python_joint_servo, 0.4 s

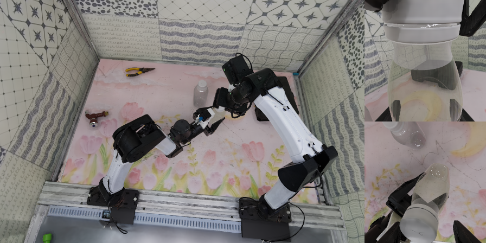R joints 31 100 109 -80 -2 40, 319 -99 253, 25 21 -95, -11 -96 -24, 60. L joints -49 121 48 81 2 9, 346 -92 159, 63 -77 11, -76 -64 -14, 57. Camera -98 26 920, 46 3 -89, 8 -100 1
right.servo_j([0.541, 1.741, 1.902, -1.402, -0.034, 0.699])
right.gripper.move(0.060)
left.servo_j([-0.857, 2.116, 0.837, 1.416, 0.042, 0.164])
left.gripper.move(0.057)

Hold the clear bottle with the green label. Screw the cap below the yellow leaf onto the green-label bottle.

right.servo_j([0.519, 1.661, 1.875, -1.489, -0.014, 0.682])
left.servo_j([-0.825, 2.179, 0.825, 1.331, -0.003, 0.030])
left.gripper.move(0.018)
